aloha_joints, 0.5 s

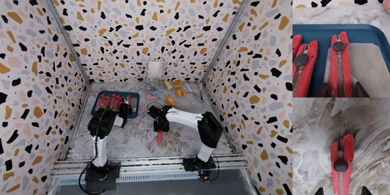R joints 45 104 72 -60 0 51, 223 -79 55, -1 -1 -100, -11 -99 1, 48. L joints -21 121 49 46 -13 -5, 482 158 26, 90 -11 -43, -12 -99 0, 37. Camera -113 73 882, 61 -8 -79, -9 -100 3
[-0.368, 2.113, 0.855, 0.801, -0.229, -0.095, 0.38, 0.786, 1.809, 1.256, -1.039, -0.005, 0.894, 0.48]

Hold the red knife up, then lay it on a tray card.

[-0.368, 2.040, 0.863, 0.715, -0.230, -0.096, 0.34, 0.780, 1.868, 1.159, -0.862, -0.009, 0.888, 0.47]
